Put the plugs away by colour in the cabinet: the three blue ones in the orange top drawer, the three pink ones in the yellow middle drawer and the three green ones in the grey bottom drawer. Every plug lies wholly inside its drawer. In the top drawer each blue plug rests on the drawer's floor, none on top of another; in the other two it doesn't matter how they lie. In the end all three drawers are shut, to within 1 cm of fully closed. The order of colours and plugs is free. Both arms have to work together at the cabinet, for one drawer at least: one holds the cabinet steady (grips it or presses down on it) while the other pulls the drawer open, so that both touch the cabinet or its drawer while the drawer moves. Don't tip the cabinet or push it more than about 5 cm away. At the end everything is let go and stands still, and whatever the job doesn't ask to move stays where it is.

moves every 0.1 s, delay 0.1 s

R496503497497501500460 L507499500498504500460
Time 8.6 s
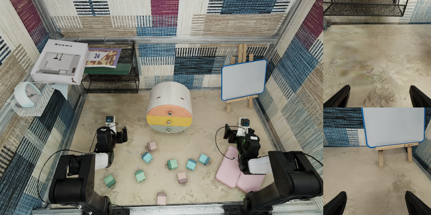C550 R597695384507521598600499493090 L438701381498543590600502502089

R492505494495502501460 L514497500497507500460
R485504490493503501479 L526489501496512501460
R479500487493503501500 L535477503498517501460
R478498484493504501500 L541466505499521501460
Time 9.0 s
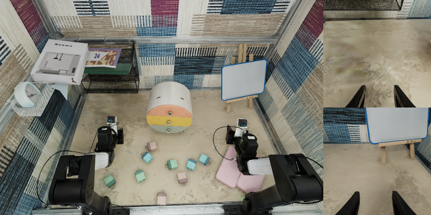C550 R593696382507525597600498494051 L441702381502547588600502497032

R480499484492504500500 L541465503499521501478
R483500484492505500500 L540470500497521501500
R484498486493506500500 L540472499497521501500
R483493488494506500500 L539472500497521501500
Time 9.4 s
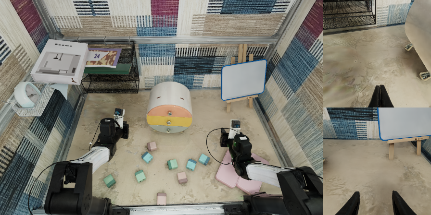C550 R584695377506531595600497495051 L453691384518546587598503478000

R482487490496506500500 L539468502497521501500
R490487494498506500500 L529475500498516501500
R490486494498506501500 L528475501498516501500
R487486493498506501500 L529477500497517501500
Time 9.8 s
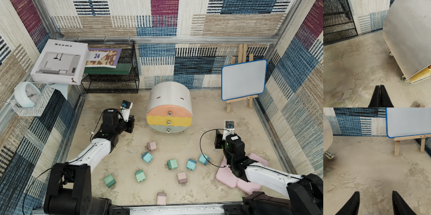C550 R577693373507536593600496494051 L462682386532547582593503462000

R479480492498505501500 L534469504498519501500
R487481495500505501500 L527477503498515500500
R485482495500507501500 L526482504497515500500
R479482493499507501500 L526485505496516500500
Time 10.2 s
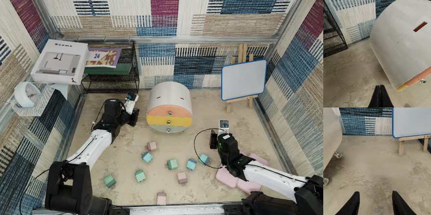C550 R570690371508538592600496493051 L470672389543547577586503449000

R473480493499506501500 L527483508496516500500
R471480496499506501500 L527479510498517500500
R472485497498507500500 L526481509497516500500
R471487496498507499500 L524484509497516500500
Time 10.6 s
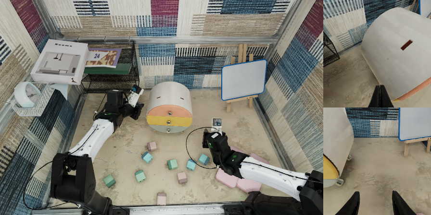C550 R559685369507539592600497493051 L476666394552548571580503440000

R468486497498506500500 L524488508496516500500
R468486498499506500500 L524489508496516500500
R470487498499506500500 L522490507496515499500
R469489499499505500500 L523491506496515499500
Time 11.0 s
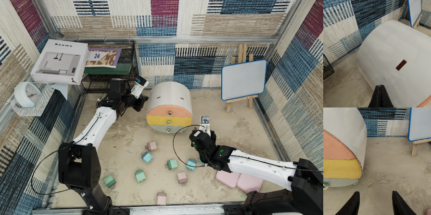C550 R544681368508542591600497493051 L483660401561549563571502429000

R468489499499505499500 L523491505496515499500
R471490500499504499500 L523492504496514499500
R469490502500503499500 L524493503497515498500
R468490503 L526493501497515498500
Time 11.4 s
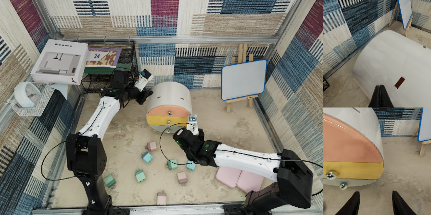C550 R533679368508544590600497493051 L488656405567549556564501423000

R469491503501502499500 L524494501497515497500
R469491504501501500500 L528493500499515497500
R473492504 L528493498500516496500
R475491506 L528492497501515496500
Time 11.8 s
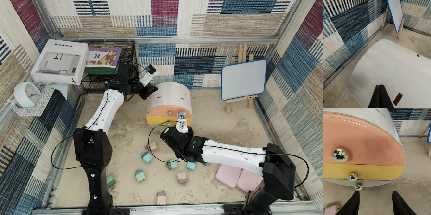C550 R521677370506545589600498494051 L495653409574547548554501416000

R483493504502502499500 L521495495500512497500
R487494503 L519497495500511497500
R490495503502502499500 L518498495500510497500
R488494505 L519498496501510497500
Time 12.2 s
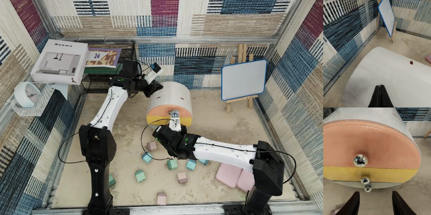C550 R515677372506545589600499494051 L500651410579544542546502411000

R489494504 L518499495500509497500
R491494503 L515499495500508497500
R493495504502501500500 L512501495500507497500
R494495505 L511503496500507498500
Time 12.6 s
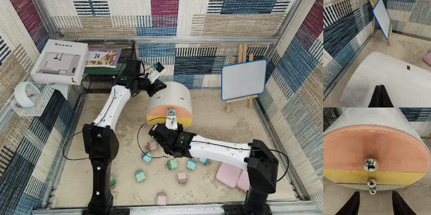C550 R512676373505545589600499494051 L504650410581543539542502409000

R494496506 L512505496500507498500
R493495508 L512506497500506498500
R494495507 L510505496499505498500
R497495505 L507502496500505498500
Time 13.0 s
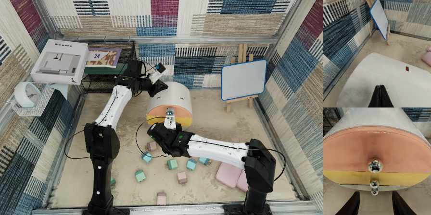C550 R510676374505545589600500495051 L506651409583542537540502408000

R498495504 L506502497500504498500
R498495504 L505502498500504498500
R499495504 L505502498500504498500
R499495504 L504503499500503498500
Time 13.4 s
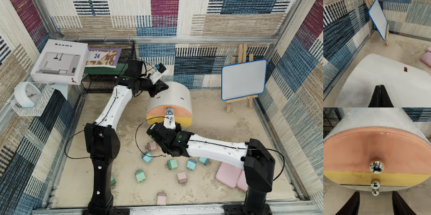C550 R510676374505544589600500495051 L506651409584542536538502408000

R499496503 L503502499
R500497502 L502500499
R501498502 L502501499
R501498501 L501502499
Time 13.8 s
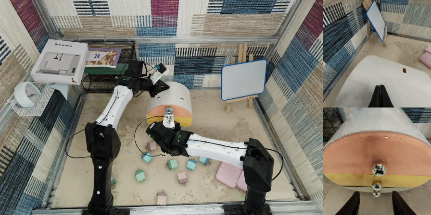C550 R509675374505544590600499494051 L508651409585540534536502407000

L500502500
hold
hold
hold
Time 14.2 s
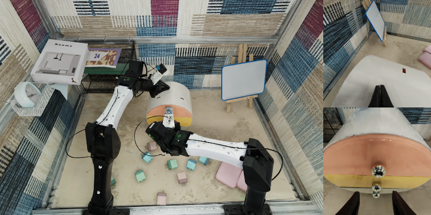C550 R509675375506543590600499494051 L508652409585540534536502407000

hold
R501499501 L500502500501500500500
R502497502499501499500 L501504499502500500500
R502495504 L502509497
R502493505 L502507494
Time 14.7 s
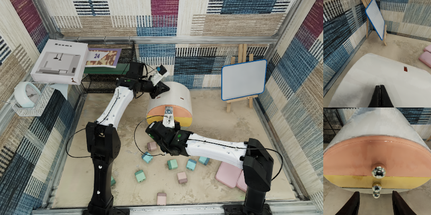C550 R509674375506543590600500494051 L508654409585540533536501407000

R504495505 L501511492501499501500
R504498505499501498500 L500517492497499502500
R502500503 L500521492495499503500
R502502505 L500521492493499503500
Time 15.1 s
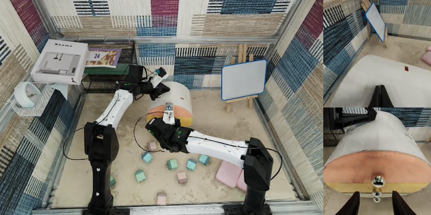C550 R509671377507542591600501492051 L508655409586536536535507407000

R503503507 L500521492492499503500
R503503509 L500520492491499504500
R502502509 L500521492490499504500
R499502508 L500521492490499504500
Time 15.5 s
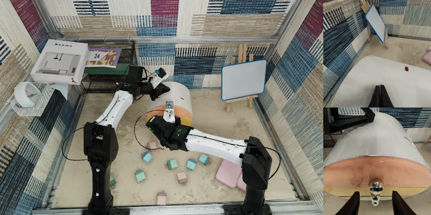C550 R510671380509542590600499491051 L508655409587535536535509407000

R498502508 L500521492490499504500
R497502506 L500520493491499504500
R496502504498498501500 L500519493491499504500
R495502501498497502500 L500519493491499504500
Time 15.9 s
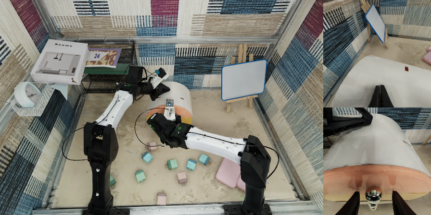C550 R511671382510542590599498490051 L508655409587535536535509407000

R495502500498497502500 L500519493491499504500
R496503499498497501500 L500519493491499504500
R496503499498497501500 L500519493491499504500
R497503499 L500519493491499504500
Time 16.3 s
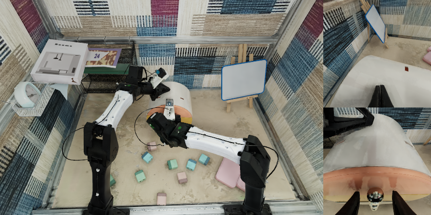C550 R510671382509542590600498491051 L508655409587535536535509407000

R498502499 L500519493491499504500
L500519493491499504500
L500519493491499504500
L500519493491499504500
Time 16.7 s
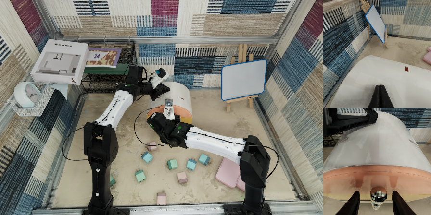C550 R509672382507543590600499493051 L508655409587535536535509407000

L500519493491499504500
L500519493491499504500
R502501499 L500519493491499504500
L500519493491499504500
L500519493491499504500
L500519493491499504500
R501498500 L500519493491499504500
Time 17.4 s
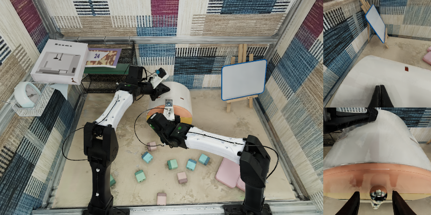C550 R510672382507544590600499493051 L508655409587535536535509407000

R501498500 L500519493491499504500
R501498500 L500520493491499504500
R501498500 L500519493491499504500
R501498500 L500519493491499504500
R500498500 L500519493491499504500
R500498500 L500519493491499504500
R500498500 L500519493491499504500
R500498500 L500519493491499504500
R500498500501501500466 L500519493491499504500
R501498500501501501466 L500519493491499504500
R501498500501501500481 L500519493491499504500
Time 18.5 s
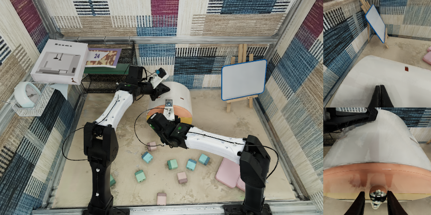C550 R510672382507544590600498493029 L508655409587535536535509407000

R500498500500500501494 L500519493491499504500
R499498500500500501494 L500519493491499504500
R499498500500500501494 L500519493491499504500
R499498500500500501504 L500519493491499504500
L500519493491499504500
L500519493491499504500
L500519493491499504500
R501498495501501500500 L500519493491499504500
R502499489 L500519493491499504500
R505499482501502499500 L500519493491499504500
R508499474501503499500 L500519493491499504500
R508499465501504499500 L500519493491499504500
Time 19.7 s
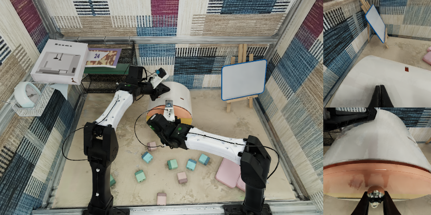C550 R510672380508543590600498493023 L508655409587535536535509407000

R508499460501504499500 L500519493491499504500
R508499457502504499500 L500519493491499504500
R508498458502504499500 L499519493491499504500
R509498468502504499500 L499519494491499504500
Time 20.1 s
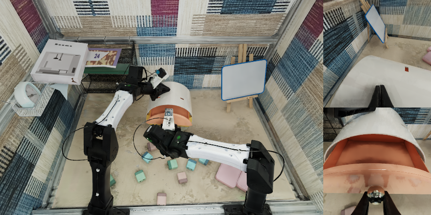C550 R509672368507544590600498493023 L508655409587535536535509407000

R508497473502503499500 L500519493491499504500
R507496477502503499500 L500519493491499504500
R506495479503502499500 L500519493491499504500
R506495482503502500500 L499519494491499504500
